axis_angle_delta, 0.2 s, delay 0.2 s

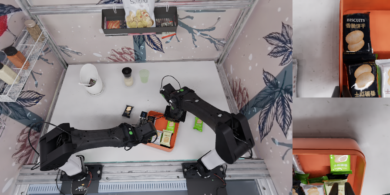R 234 -169 92, 0 0 -100, -32 -95 0, 10. L 185 2 57, 46 -14 -88, -32 -95 -1, 4. Camera -91 -34 866, 52 1 -85, -2 -100 -2

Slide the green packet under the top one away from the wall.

right position: -0.3 0.8 -2.8; rotation: 0.80 -0.53 0.29 0.5; gripper: 0.9
left position: 0.0 0.0 0.0; rotation: -0.93 -0.36 0.00 0.1; gripper: 0.3
